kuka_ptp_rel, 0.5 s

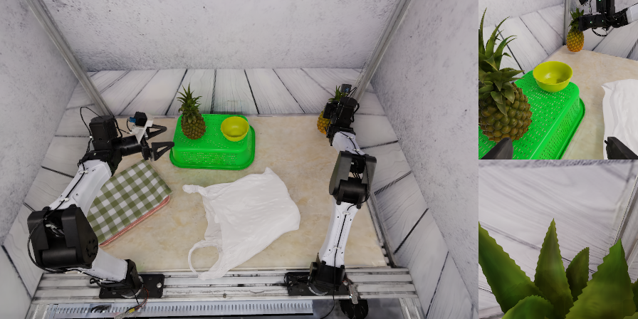R joints -13 135 105 15 0 0, 665 -464 174, 94 -23 -25, -23 -97 1, 10. L joints 4 91 68 -6 64 25, 415 189 271, 46 -86 -22, -88 -47 2, 70. Camera -109 -49 923, 55 0 -83, -1 -100 0

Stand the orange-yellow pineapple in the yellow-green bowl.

R: PTP_REL {A1 4.55, A2 -6.67, A3 -0.89, A4 -5.41, A5 -0.52, A6 -0.19}
R: GRIP(0.0)
L: GRIP(70.3)
